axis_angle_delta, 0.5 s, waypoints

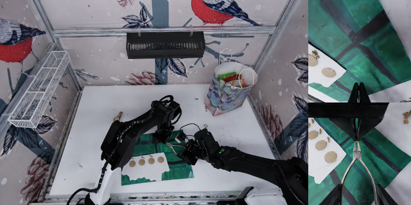R 244 -70 68, 41 57 -72, 81 -59 -1, 55. L 301 14 63, -8 -5 -100, 83 -56 -4, 4. Camera -123 64 886, 64 0 -77, -2 -100 -1

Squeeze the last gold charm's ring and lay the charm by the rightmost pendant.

right position: 0.4 0.3 1.0; rotation: 0.62 -0.78 -0.01 1.4; gripper: 5.4
left position: 0.3 0.1 1.5; rotation: -0.56 -0.83 0.01 1.9; gripper: 0.2
